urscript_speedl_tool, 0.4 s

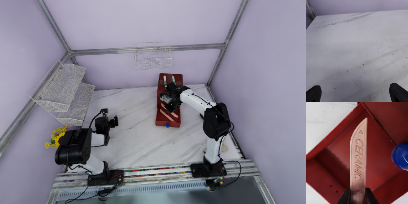R 106 727 513, -17 97 18, 74 1 67, 18. L -339 774 484, -14 43 89, 99 7 12, 89. Camera 847, -1 78 63, 100 2 0

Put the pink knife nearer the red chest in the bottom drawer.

speedl(in_tool([-0.003, 0.008, 0.102, -0.05, 0.10, 0.01]), a=5) # right
rq_move(255) # right
speedl(in_tool([0.000, 0.000, 0.000, 0.00, 0.00, 0.00]), a=5) # left
rq_move(0) # left
